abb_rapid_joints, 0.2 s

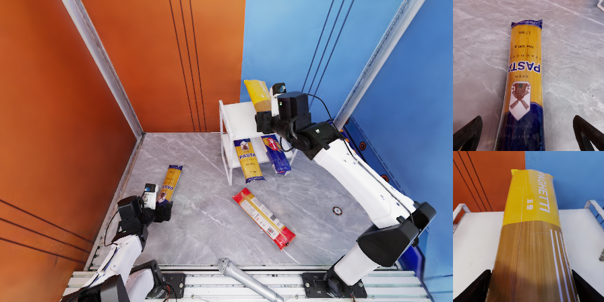R joints 31 99 107 -35 18 9, 458 -91 379, 89 17 -41, 19 -98 -1, 78. L joints 20 60 14 5 22 17, 280 341 65, 78 -10 -62, -12 -99 1, 96. Camera -54 57 792, 65 0 -76, 0 -100 -1
T_ROB_R: MoveAbsJ [31.4,98.6,107.1,-34.8,17.7,9.3], vmax, fine, tool0;
T_ROB_R: g_MoveTo 77.5;
T_ROB_L: MoveAbsJ [19.9,60.1,14.2,5.0,21.6,17.0], vmax, fine, tool0;
T_ROB_L: g_MoveTo 96.3;

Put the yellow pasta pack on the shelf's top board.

T_ROB_R: MoveAbsJ [30.8,101.0,109.4,-37.4,15.4,9.3], vmax, fine, tool0;
T_ROB_R: g_MoveTo 37.1;
